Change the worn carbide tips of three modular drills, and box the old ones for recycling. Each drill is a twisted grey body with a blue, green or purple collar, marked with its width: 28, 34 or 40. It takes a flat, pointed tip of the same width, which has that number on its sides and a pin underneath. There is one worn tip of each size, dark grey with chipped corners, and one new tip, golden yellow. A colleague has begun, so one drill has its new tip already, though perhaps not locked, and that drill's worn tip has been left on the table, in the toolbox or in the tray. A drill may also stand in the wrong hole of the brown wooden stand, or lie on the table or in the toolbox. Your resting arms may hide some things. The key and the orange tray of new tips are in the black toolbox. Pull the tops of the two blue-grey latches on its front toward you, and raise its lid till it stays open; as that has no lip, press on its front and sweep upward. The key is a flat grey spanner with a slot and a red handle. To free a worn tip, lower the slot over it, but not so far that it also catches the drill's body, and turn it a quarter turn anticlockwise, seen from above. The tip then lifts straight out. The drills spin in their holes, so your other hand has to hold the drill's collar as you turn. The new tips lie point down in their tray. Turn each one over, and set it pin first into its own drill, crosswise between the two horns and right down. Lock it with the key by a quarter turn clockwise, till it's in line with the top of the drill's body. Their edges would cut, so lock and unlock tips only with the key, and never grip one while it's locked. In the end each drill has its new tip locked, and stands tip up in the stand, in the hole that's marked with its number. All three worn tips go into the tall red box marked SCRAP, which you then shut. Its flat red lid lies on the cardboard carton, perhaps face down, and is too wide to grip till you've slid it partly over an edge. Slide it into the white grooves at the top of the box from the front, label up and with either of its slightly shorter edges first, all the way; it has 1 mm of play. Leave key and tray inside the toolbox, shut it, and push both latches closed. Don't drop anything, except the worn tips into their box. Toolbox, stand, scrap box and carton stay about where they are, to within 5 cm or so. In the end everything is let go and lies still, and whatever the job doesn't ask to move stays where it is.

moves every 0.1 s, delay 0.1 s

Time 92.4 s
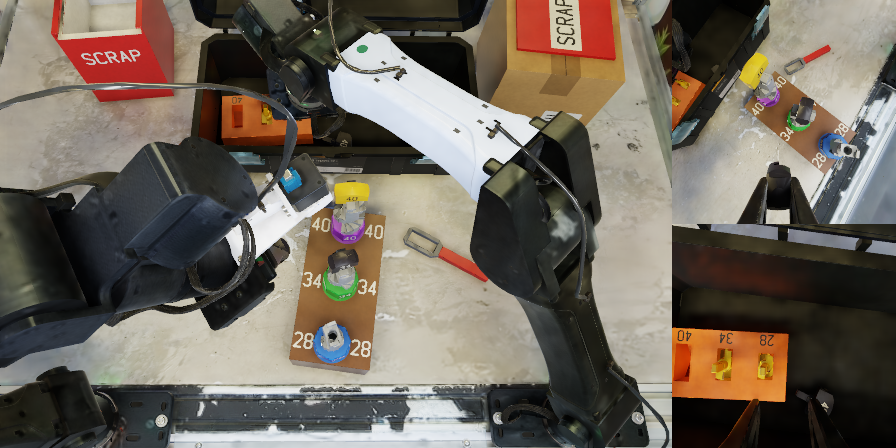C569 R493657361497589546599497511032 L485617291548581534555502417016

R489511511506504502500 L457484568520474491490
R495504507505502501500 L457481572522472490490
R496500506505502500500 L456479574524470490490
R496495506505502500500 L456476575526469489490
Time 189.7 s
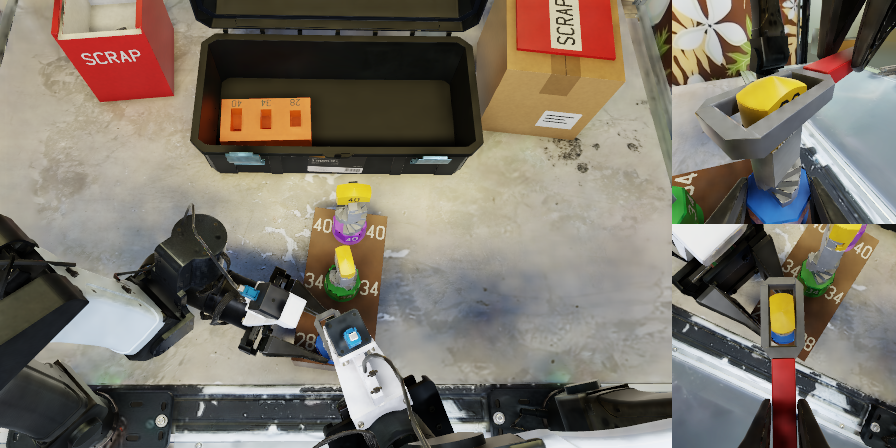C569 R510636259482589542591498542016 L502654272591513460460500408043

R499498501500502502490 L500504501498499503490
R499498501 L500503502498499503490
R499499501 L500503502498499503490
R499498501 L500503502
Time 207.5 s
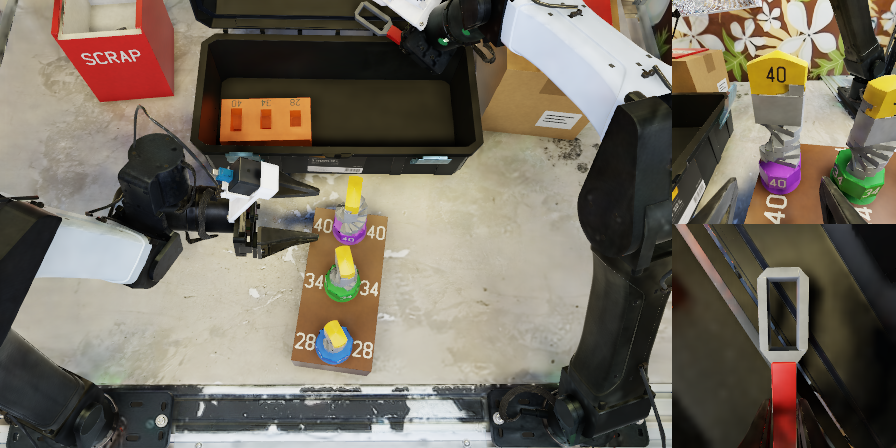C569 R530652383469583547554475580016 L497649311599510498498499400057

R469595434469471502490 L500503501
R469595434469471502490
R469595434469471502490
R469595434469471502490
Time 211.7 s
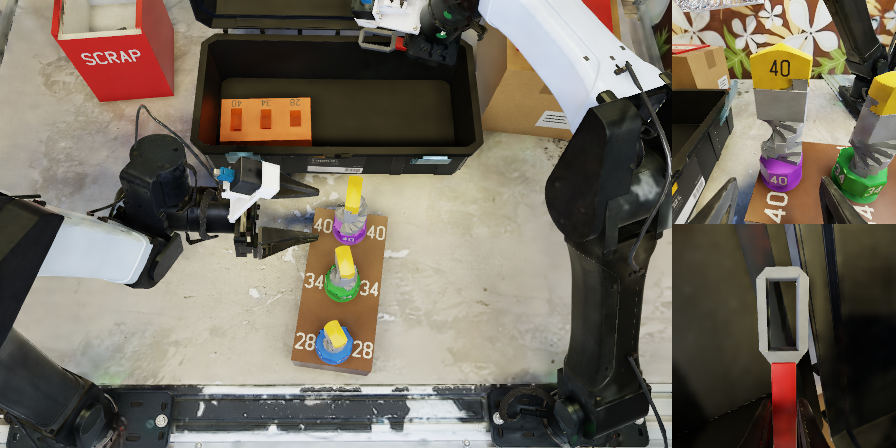C569 R534652381492592538522464591016 L497649311599511498498498400057

R501502501499493501490
R501503501499493501490
R500503501499493501490
R501498500499492501490
R501494499500492502490
R501491495500492502490
R501489492500492502490
R501488486500491502490
R499488482499490502490
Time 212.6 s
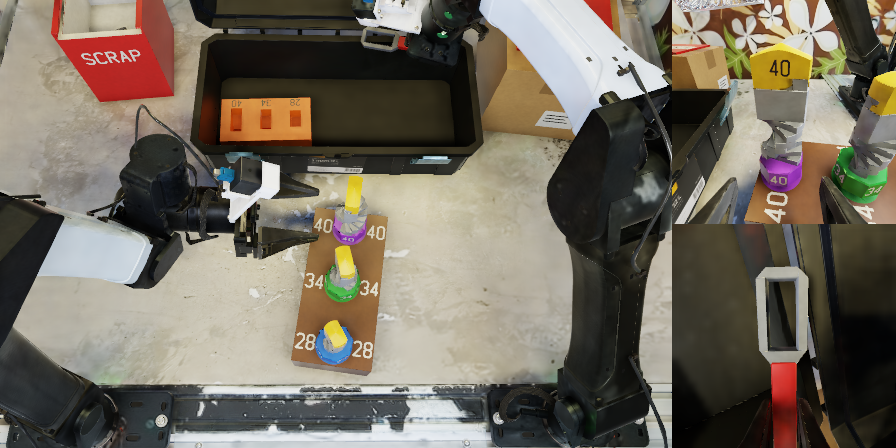C569 R535650380494592540524463590016 L497649311599511498498498400057

R494496477496487503490
R483516461486480502490
R470545442475473500490
R463561435469470500490
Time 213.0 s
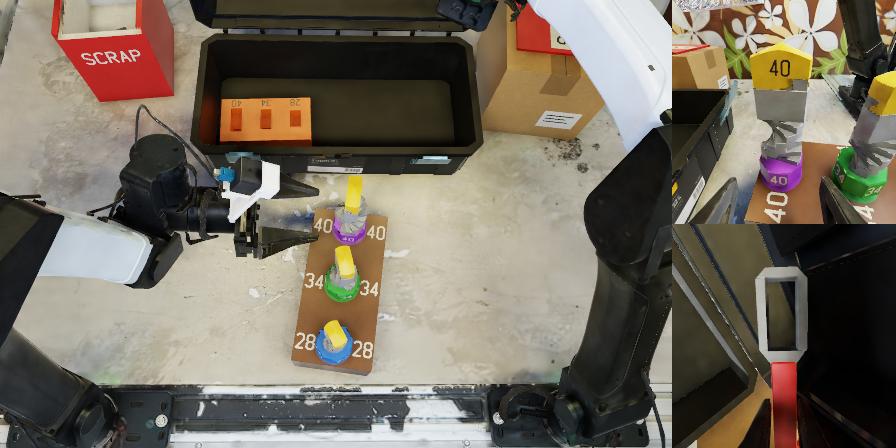C569 R545632387502580560536443574016 L497649311599511498498498400057

R462561437468470500490
R461553444471470501490
R463547447472471502490
R464547448472471502490
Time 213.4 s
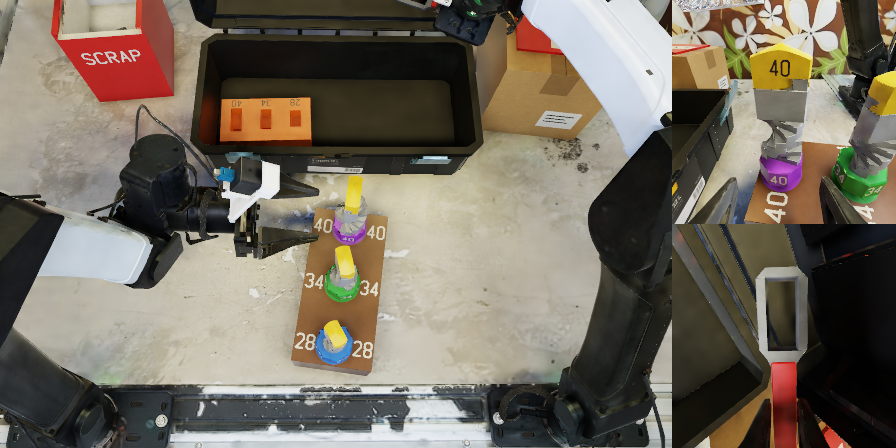C569 R544636384502582558535445576016 L497649311599511498498498400057

R464548448472471502490
R464548448472471502490
R466546449473472502490
R472539455475475503490
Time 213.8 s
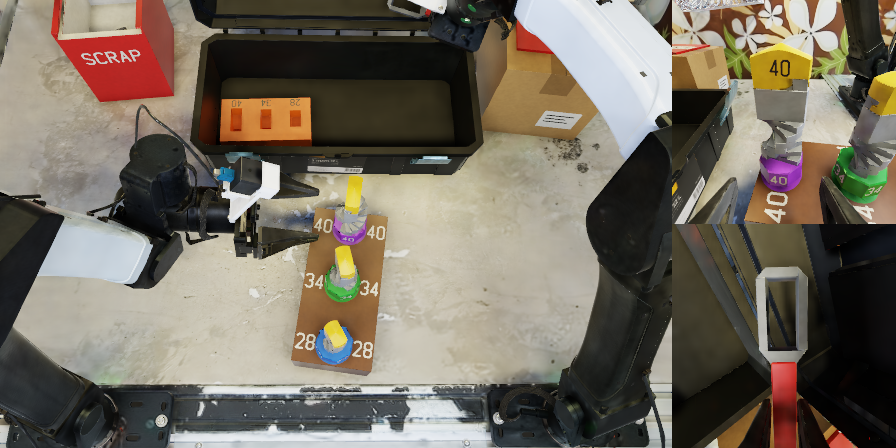C569 R542638381501584555531448579016 L497649311599511498498498400057

R479531463478478503490
R484524470482482504490
R486521475484485504490
R487516480488488504490
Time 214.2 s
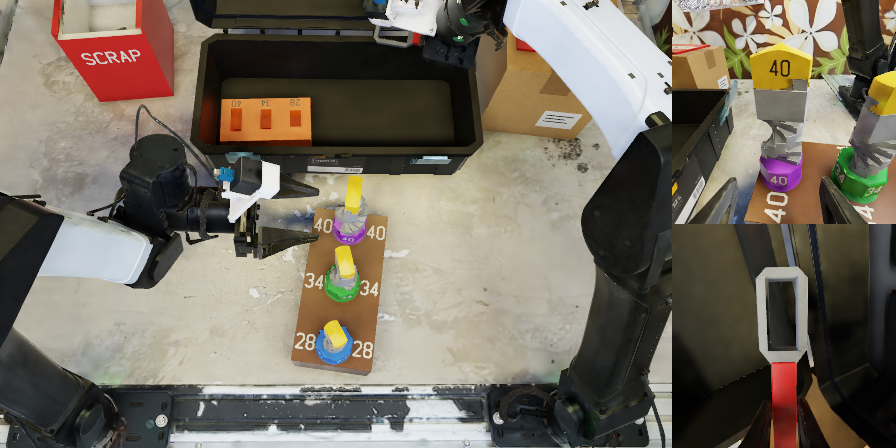C569 R538644375497589545521457588016 L497649311599511498498498400057

R489510484491491505490
R490504489494494505490
R492501493496496505490
R494500496498498503490
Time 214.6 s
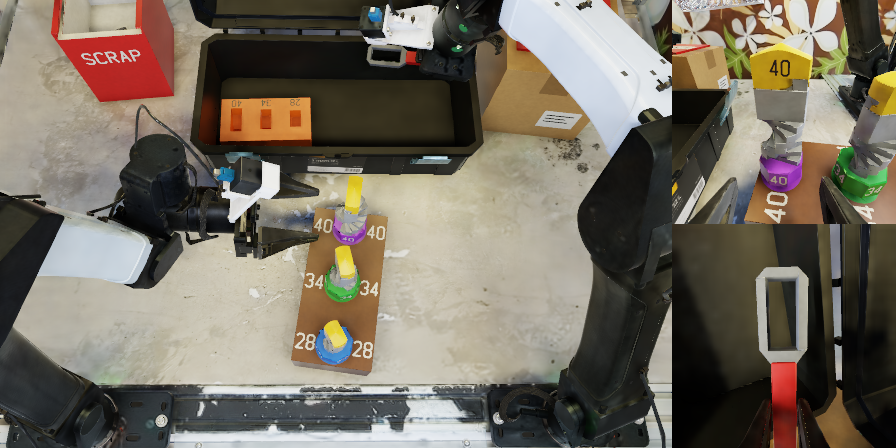C569 R536647371492593536515465593016 L497649311599511498498498400057

R497499499
R498498501
R500498502
R500498502
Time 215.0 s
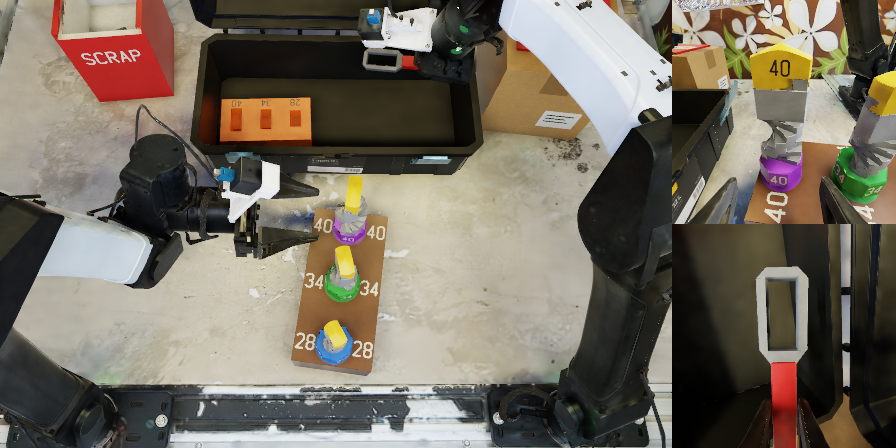C569 R535648370489593534514467593016 L497649311599511498498498400057

R501498502
R501498502
R501498502
R500499502
R500498502
R501499502
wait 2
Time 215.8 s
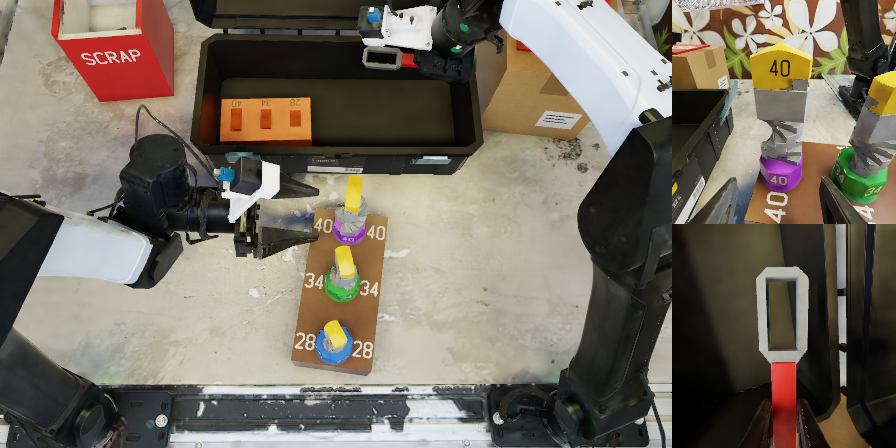C569 R535647370489593535514467593016 L497649311599511498498498400057

hold
R500502500
R499503500499500501490
R497507499498499501490
R495511498497498502490
R491516497495497503490
R489519496494497504490
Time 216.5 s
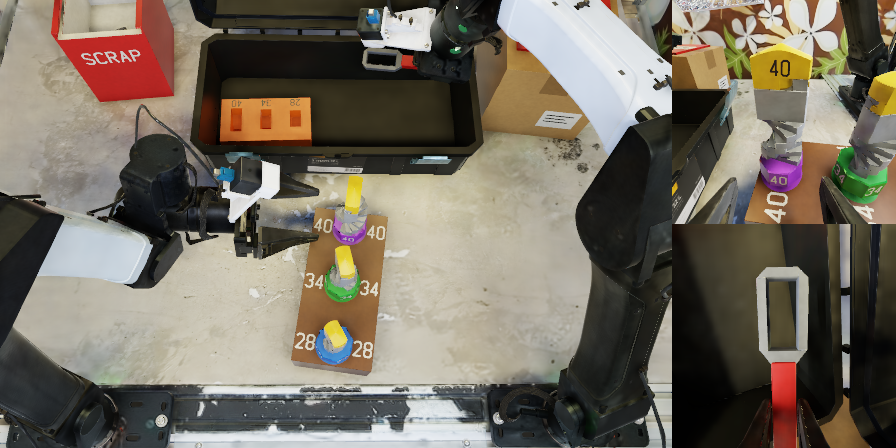C569 R535648370489593534514468594016 L497649311599511498498498400057

R487522495493496505490
R485523494492495506490
R484523493492495507490
R483524492491494507490
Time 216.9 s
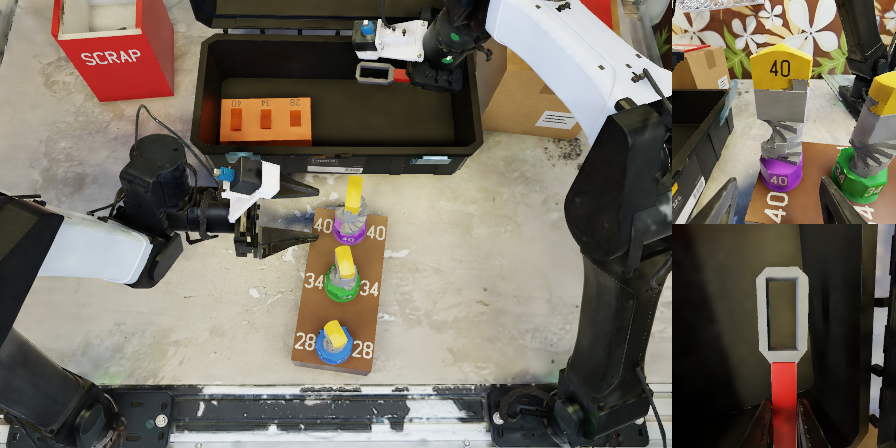C569 R533655369486595527513475596016 L497649311599511498498498400057

R483524491491494507490
R483524490491494507490
R484523488491494507490
R484522488491494506490
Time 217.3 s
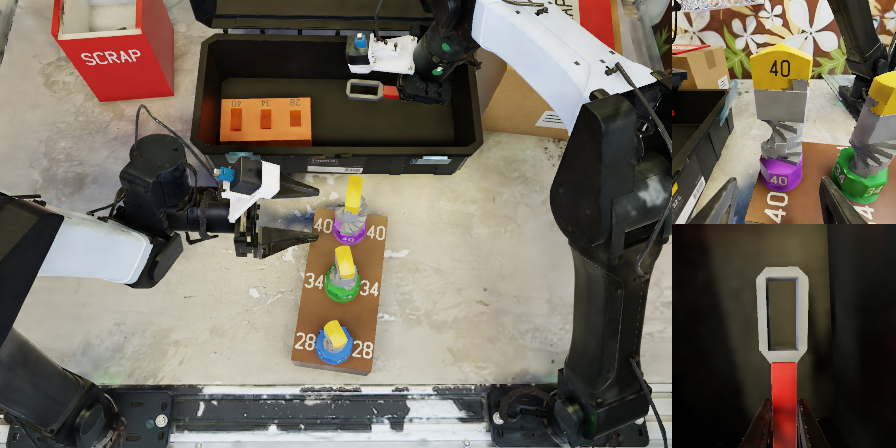C569 R530663367481596519512483598016 L497649311599511498498498400057

R485520489492494506490
R486520488492495505490
R487516489493495505490
R488513490494495505490
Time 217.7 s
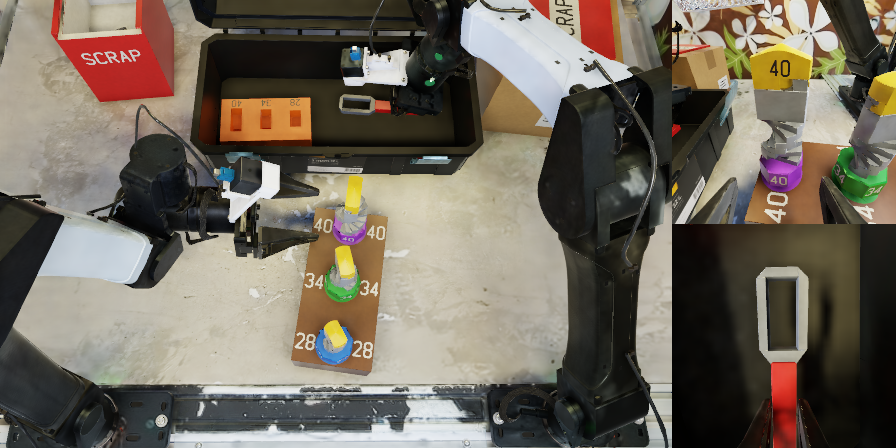C569 R527670365477597511510491599016 L497649311599511498498498400057

R490509491495496504490
R491506492496496504490
R493503493497496503490
R493502493498497503490
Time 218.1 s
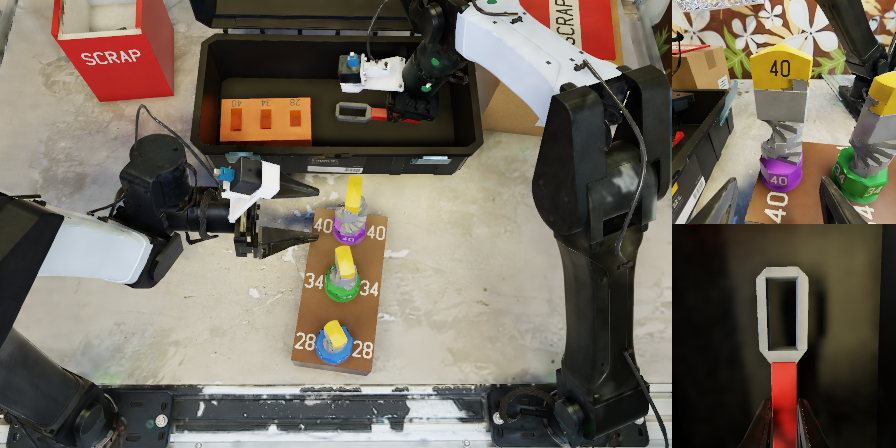C569 R526673364475597508509494599016 L497649311599511498498498400057

R494501494498497502490
R494502493498497502490
R494502493497497502490
R495502493497497502490
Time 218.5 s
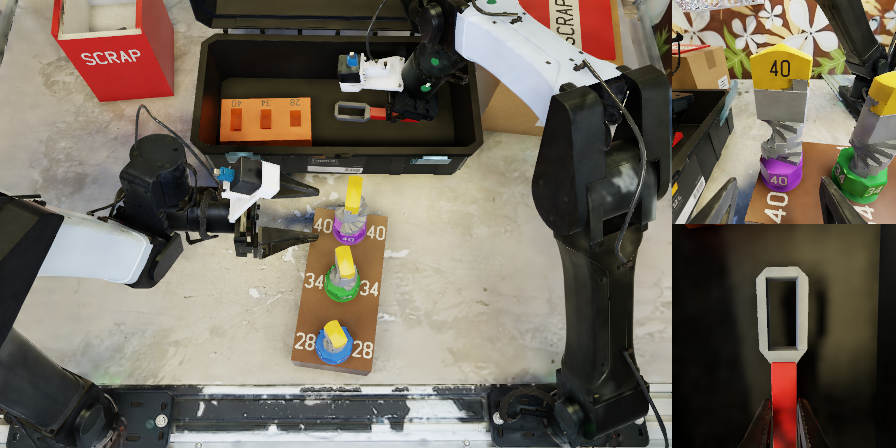C569 R525673364475596508509494599016 L497649311599511498498498400057

R496502493497497502490
R497502495
R499502496
R500501497
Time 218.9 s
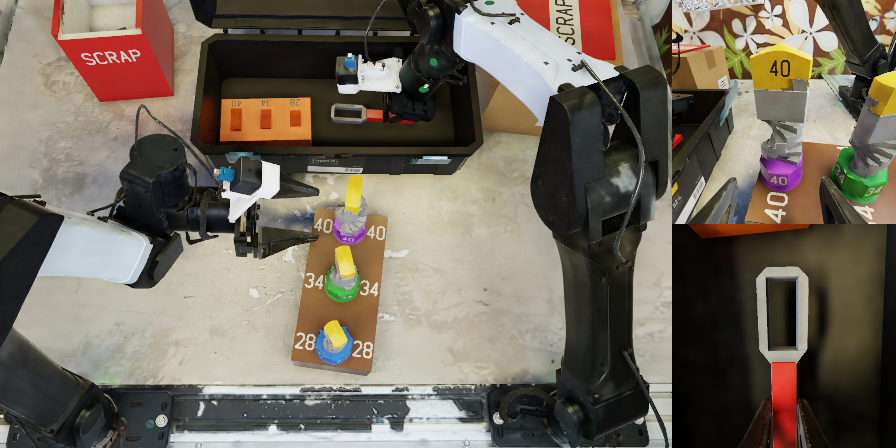C569 R524673364473596507506495600016 L497649311599511498498498400057

hold
hold
hold
hold
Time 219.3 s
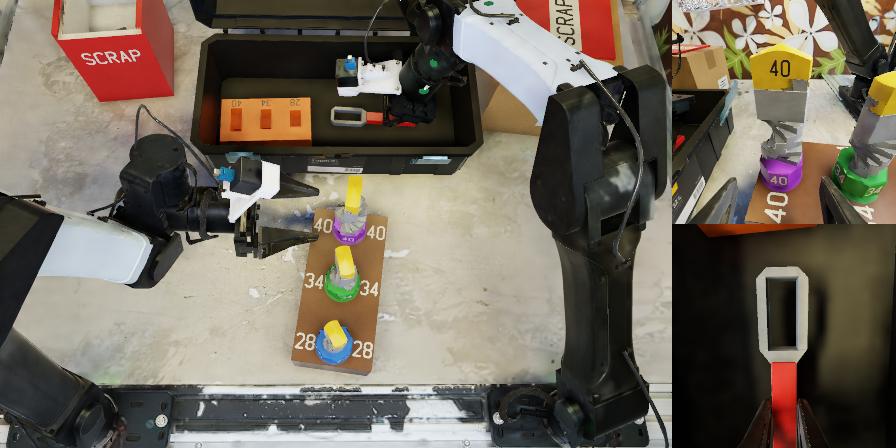C569 R524673363473596505506496600016 L497649311599511498498498400057

hold
R500503502 L493500504495490503494
R500507502501501500490 L486499508490480506494
R500511502 L475490509487468509490
R500513500 L467483511486461510493
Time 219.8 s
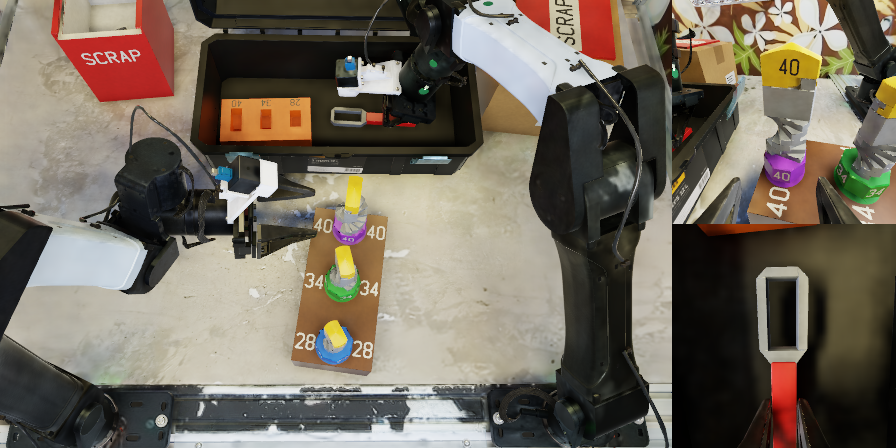C569 R524673363473596505506496600016 L495648312599514507508495400051

R501512499500501499523 L464472519489458510490
R501510498500501499523 L463472526489457510493
R501507499500501499517 L467472534489460509490
R502507498 L470468541491462507493
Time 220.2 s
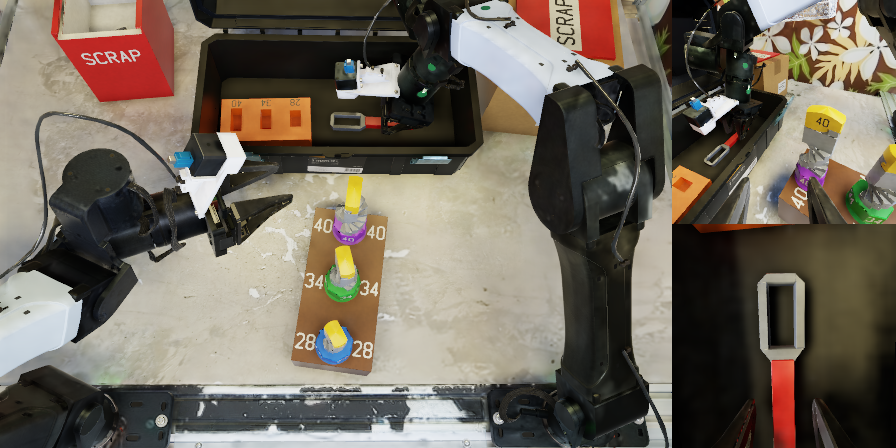C569 R524675363472596506506496600037 L487632316589517541543495410039

R502500499500501499500 L473466547493464506491
R501493501501501500500 L475465547494467505494
R500479504508501502500 L477465548495469504490
R498466507516501505500 L479466551496471504493
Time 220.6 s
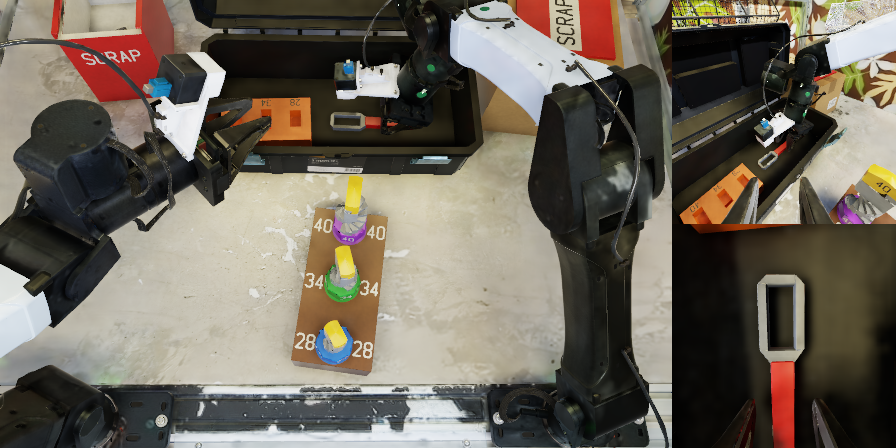C569 R523675363472596506506495600037 L481616330572520567569496427027

R499454503519502507500 L481472553495473503490
R498442503521502508500 L482474554495475503493
R497437504518508509496 L483476555495476503490
R497441500512514510500 L483476556496477502494
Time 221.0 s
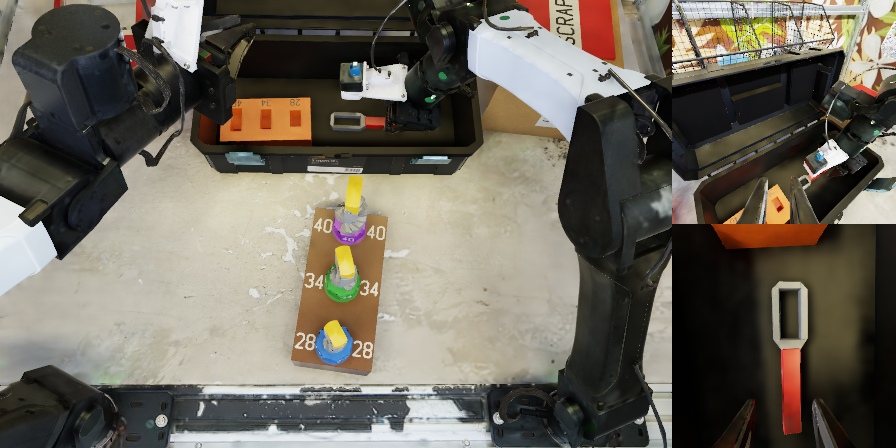C569 R524667361468593517507485599037 L479603347554522581584497445015

R496437499509520513493 L483479558497479502494
R496431498510524517495 L482483560497480502500
R497422501512527520492 L483488561497482501492
R499416504514529522494 L486490560498485501495
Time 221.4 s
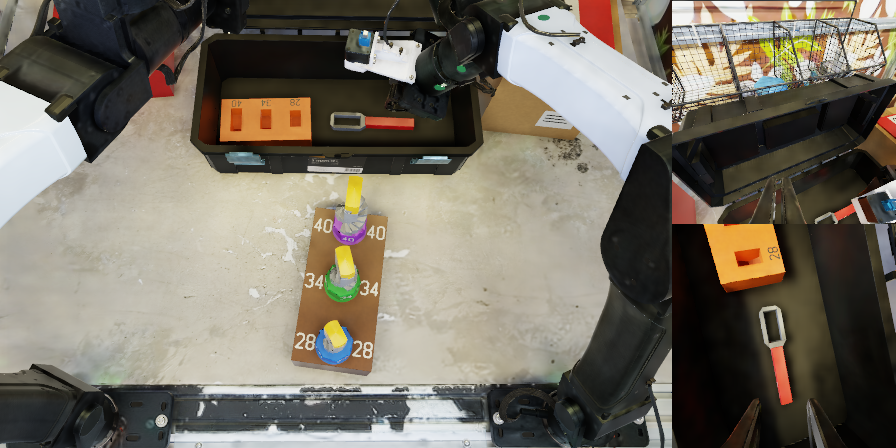C569 R523650359462588530525478594028 L478595367539523589592497460002

R502415510516532524493 L487495552498487501500
R506417512516534524495 L487499546499489501500
R511420516517537525493 L487503537498491500500
R513418519518538526495 L488505533499492500500
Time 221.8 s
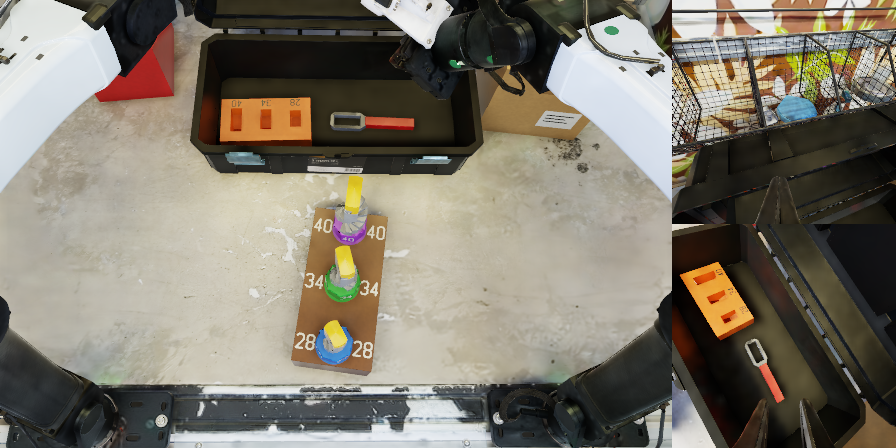C569 R523627360457574552555476580019 L477593385530524592595498470000

R517418524519539528493 L490507528499494500500
R520416528520540529495 L492508525499495501500
R523420534521539529495 L493508524499496501500
R525420539522538529500 L493507524499497500500
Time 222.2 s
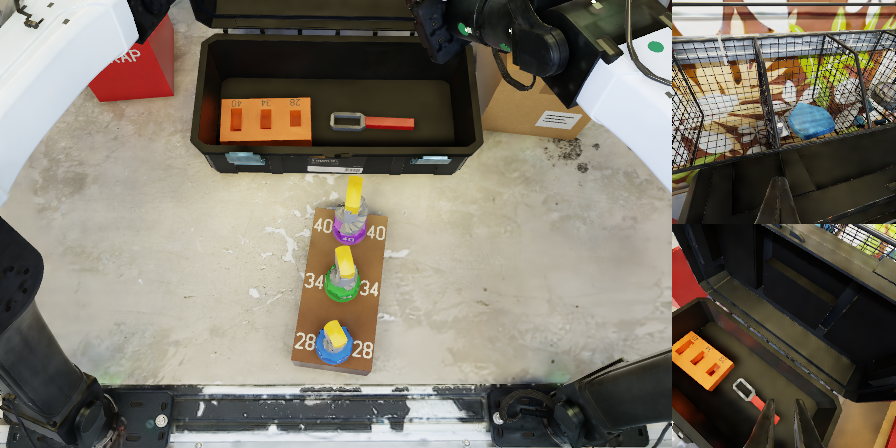C569 R526608366465556575585484550009 L476595395527524593596497473000

R524428547521532525492 L492505516499497500500
R523440553520526522494 L493504509
R522465552514519515500 L495502502
R525484548510514509500 L496499501
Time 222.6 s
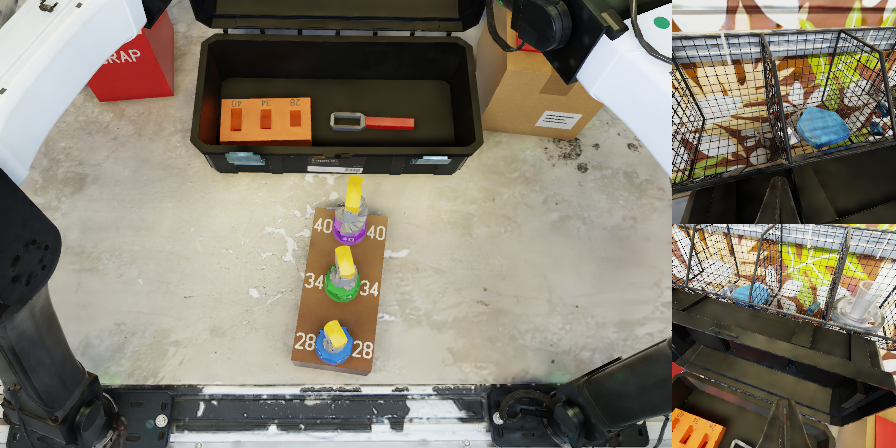C569 R529594378474540588595495530000 L475597399525524594597498475000

R525488541508511505500 L496499501
R521485536508508504500 L496500501
R515481531509506504500 L497500501
R511480528509504504500 L497501501
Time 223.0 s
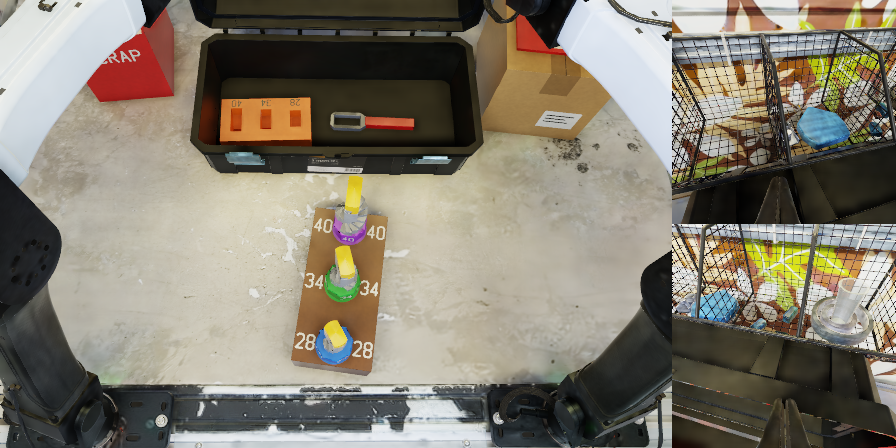C569 R534598390480540590597498522000 L475596399525525594597497475000

R510485528508504504500 L497501501
R510489529507504503500 L498500501
R509486521507503503500 L498501501
R508486513506503502500
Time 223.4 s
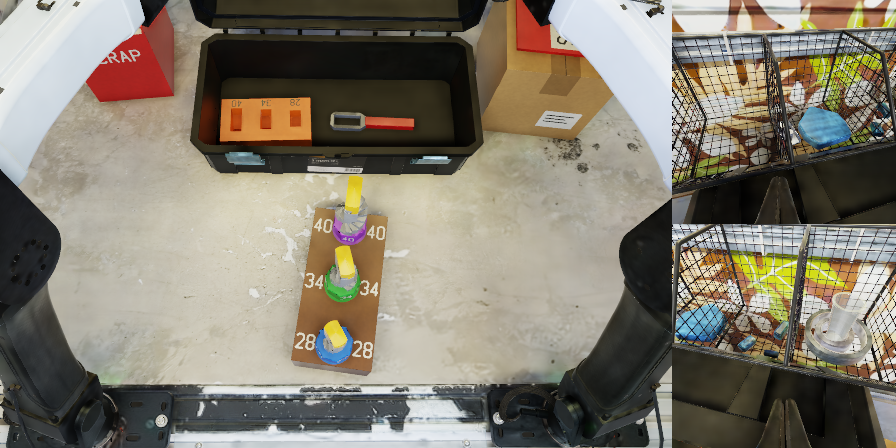C569 R535598398481537591598498521000 L474596399525525594597497475000

R508486506506503502500
R508486506506503502500
R508486506506503502500
R508486506506503502500
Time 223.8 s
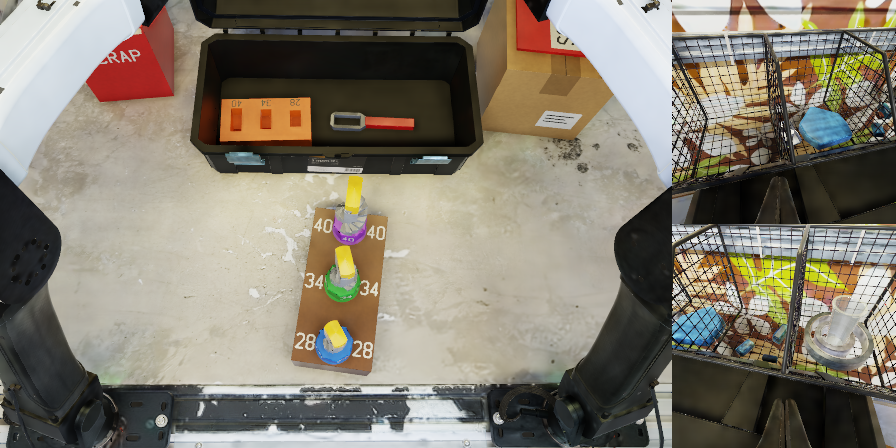C569 R535598399481537591598499521000 L474596399524525594597497475000

R507487505505503502500
R505489503504502501500
R503492502503502501500
R502494501
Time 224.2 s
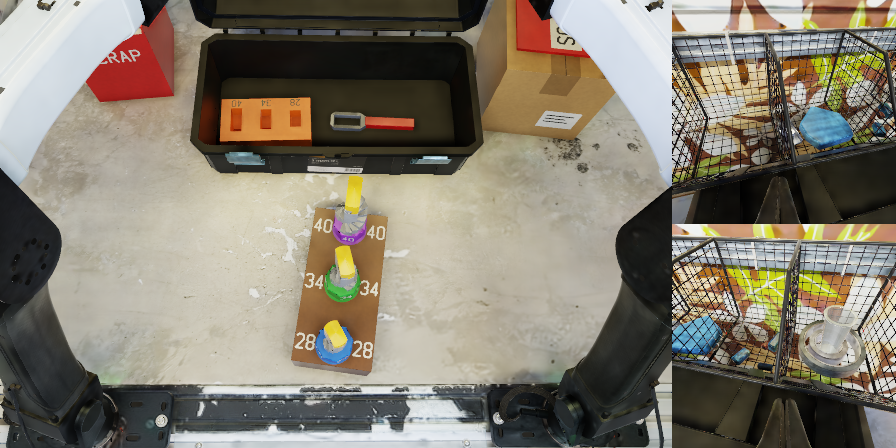C569 R536596400482533593598499520000 L474596399524525594597497476000

R502496500
R502498500
hold
hold
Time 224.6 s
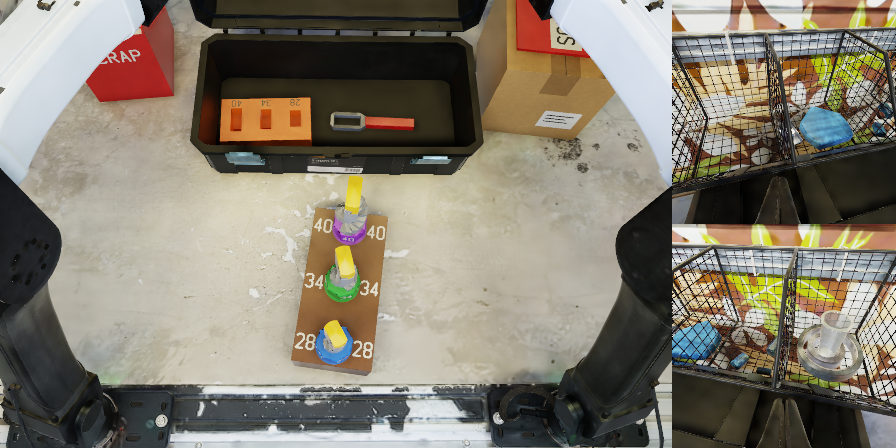C569 R536595400482532593598499519000 L474596399524525594597497476000

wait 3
R499502500 L500502501
R499504501 L500505502
R498508501 L500508502
R498511502 L501511502
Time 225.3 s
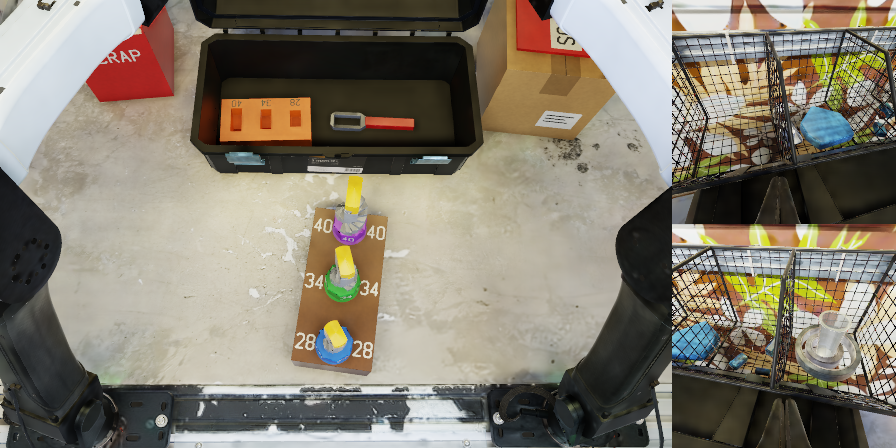C569 R537595401483531594598499518000 L474597399524525594597497476000

R498516502 L501514502
R498520502 L501514503
R498521502 L500512503
R498520503 L500513503
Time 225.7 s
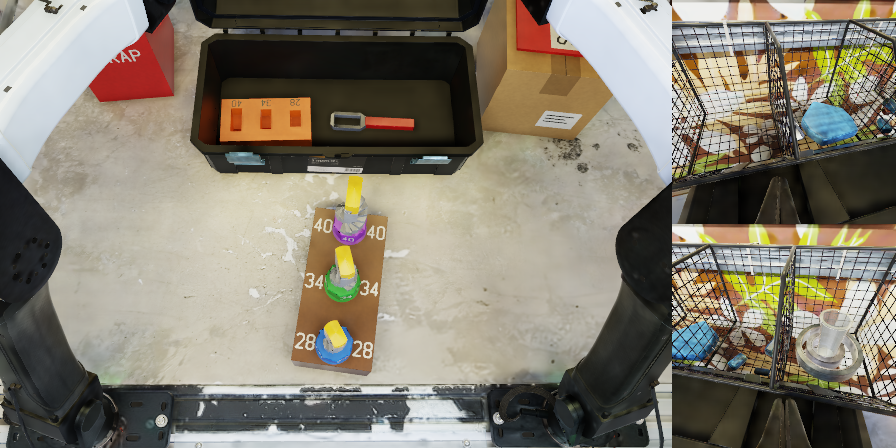C569 R536597401483531594598499518000 L474599399524525594597497476000

R498520503 L500518503
R498521503 L500521502
R498525503 L500526502497501501500
R498529503496499499500 L500531502496501502500
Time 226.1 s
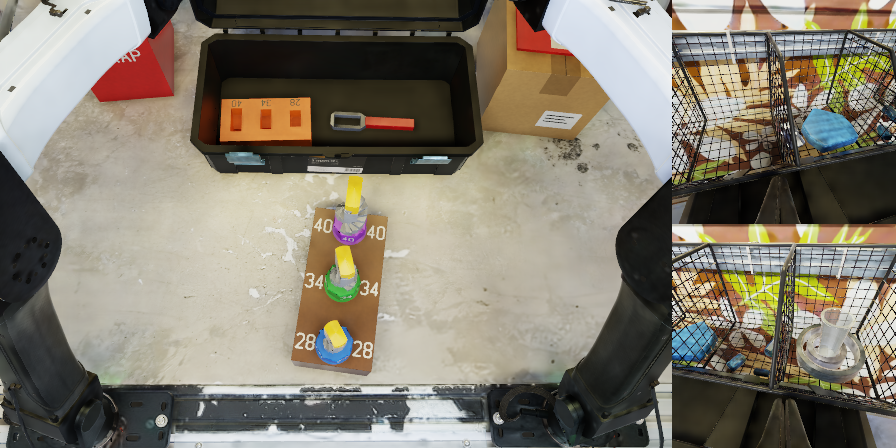C569 R536597402483528594598500518000 L474598400524520595597497476000

R498530502495499498500 L500532501494501503500
R499530501494499498500 L500533500492501503500
R499531500493499498500 L499534500491501503500
R499531500493499498500 L499534500491501503500
